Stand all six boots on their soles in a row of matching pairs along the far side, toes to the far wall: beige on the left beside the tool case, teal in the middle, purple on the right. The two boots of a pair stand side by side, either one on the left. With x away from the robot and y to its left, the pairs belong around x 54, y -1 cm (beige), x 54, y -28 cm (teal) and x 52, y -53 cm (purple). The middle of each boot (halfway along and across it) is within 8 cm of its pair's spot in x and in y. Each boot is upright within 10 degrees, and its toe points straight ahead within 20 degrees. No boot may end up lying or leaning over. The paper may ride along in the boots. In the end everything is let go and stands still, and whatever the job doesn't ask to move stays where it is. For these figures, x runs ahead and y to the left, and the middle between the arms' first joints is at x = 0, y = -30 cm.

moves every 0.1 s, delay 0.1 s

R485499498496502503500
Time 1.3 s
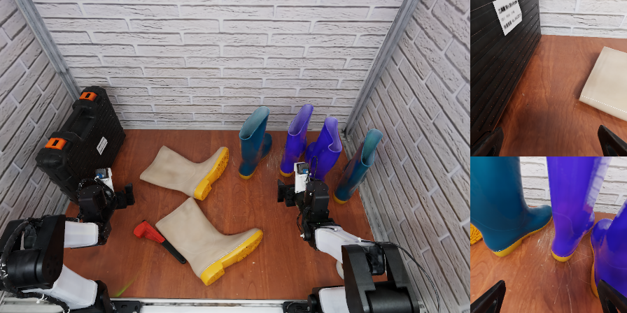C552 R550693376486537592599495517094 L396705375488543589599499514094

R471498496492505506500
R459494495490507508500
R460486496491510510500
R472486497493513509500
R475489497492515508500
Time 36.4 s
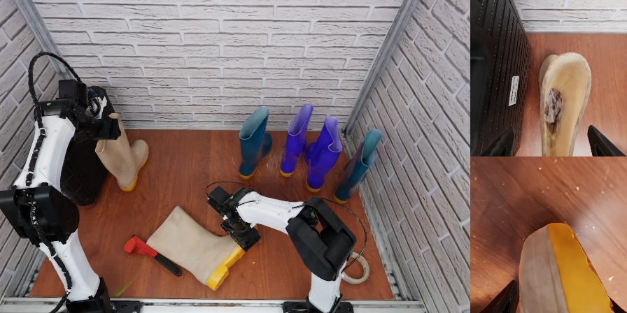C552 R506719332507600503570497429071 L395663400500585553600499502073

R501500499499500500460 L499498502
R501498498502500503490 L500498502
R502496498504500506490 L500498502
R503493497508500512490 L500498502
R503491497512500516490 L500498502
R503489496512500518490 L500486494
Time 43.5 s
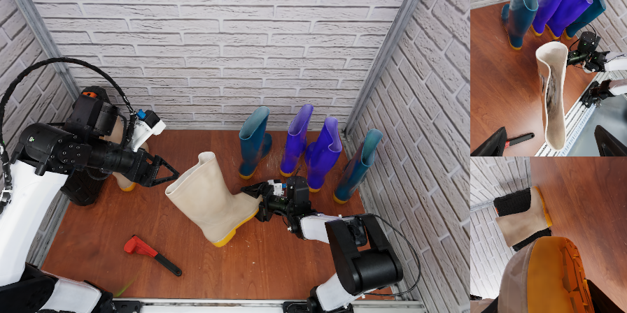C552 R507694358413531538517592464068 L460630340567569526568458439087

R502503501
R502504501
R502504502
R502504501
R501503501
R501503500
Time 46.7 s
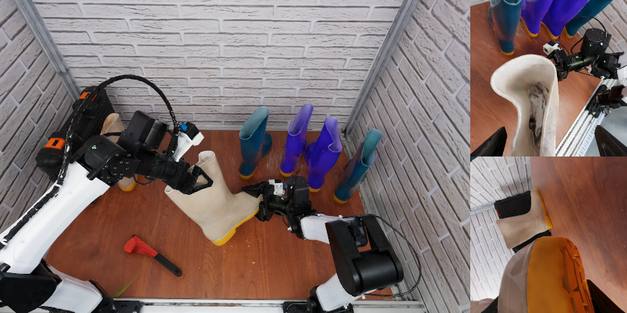C552 R507694359414531539517592464068 L479643344565571526567463435087

L506511511
L504508510
L502506509500498502460
L502506508500499502460
L502506508500499502460
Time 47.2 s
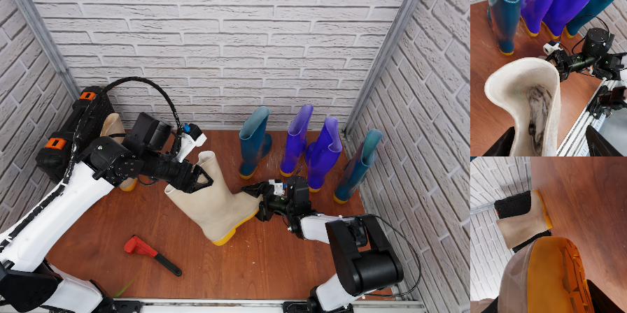C552 R507694359413531539517592464068 L480645345565572527567463436059

L504505506499500501460
L504503504499500500460
L504502502499501500465
L503501502500501500465
L503501501500501500465
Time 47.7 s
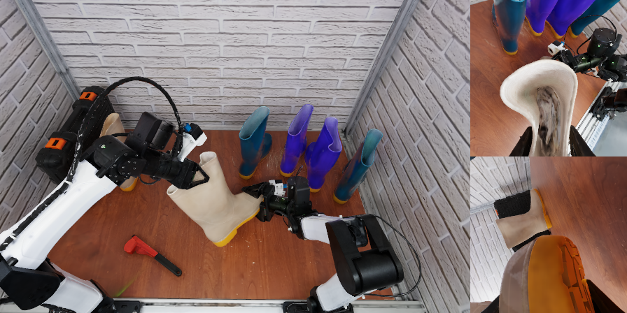C552 R507694358413531539517592464068 L480646347563573527569464437036

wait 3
R498499500
R498499500
R499499500
R498499500
R498499500
R498499499
R499499499
R499499500
R499499500
R499499499
R499499500500499500526
R499498500500499501526
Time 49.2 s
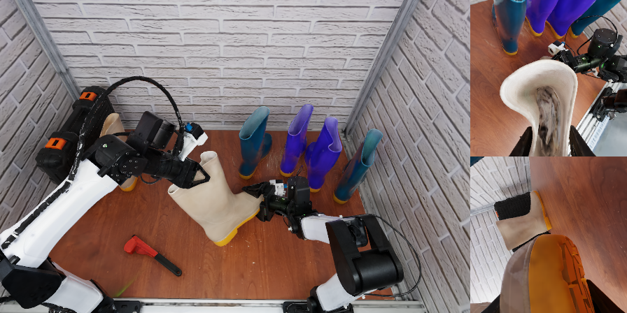C552 R508695359414532540517592463069 L480646347563573527569464437036

R499499499500499500523
R502501500 L498494500
L497493500501498497490
L497493500501498497490
R507498498 L497493500501498498490
R512496496 L497493500
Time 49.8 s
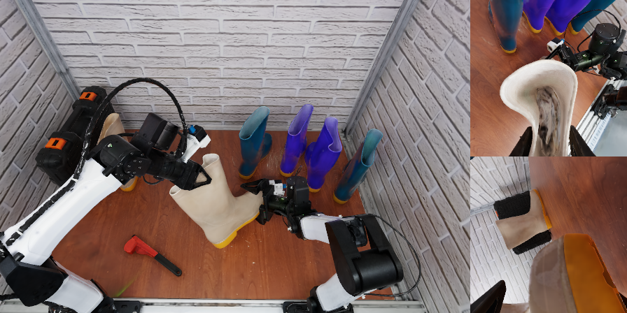C552 R507695358414532539517591463094 L481648347562574525568465436036

R522492490 L498493500
R529489486 L498493500
R528492486 L497495500
R525499483 L494501501500498502490
R522507482497499498500 L492507502499497505490
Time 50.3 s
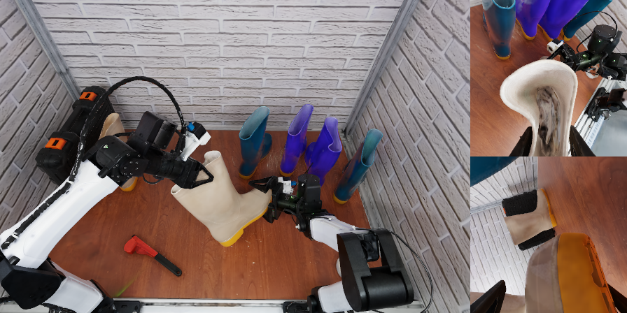C552 R513688357413528540515593467094 L483644346567569526565461434036

R521510483496500498500 L492509502499498505490
R519511485496501498500 L493507502499498504490
R516511486496501498500 L495506502499499503490
R513512488496501498500 L497504502
R512512489496501498500 L499503502
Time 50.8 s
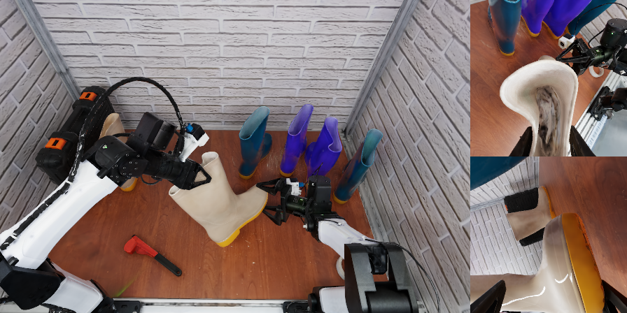C552 R519686354412528539515593467094 L481646346564572526568463436036

R513511490496501498500 L500502502
R514510490496502498500 L501500502
R514510490496502498500 L503499502
R511513491494502497500 L507493502502502496490
R509518492492502497500 L511486502504502493490
